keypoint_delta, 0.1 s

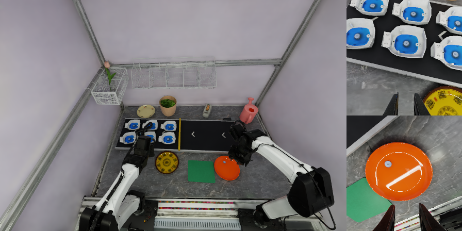R 319 774 320, -1 100 -1, 82 0 -57, 31. L -183 758 397, -10 74 67, 99 -1 16, 20. Camera 894, -2 76 65, 100 3 0

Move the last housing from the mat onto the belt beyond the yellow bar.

R500500500496500502504500497 L497493497522492507512490517
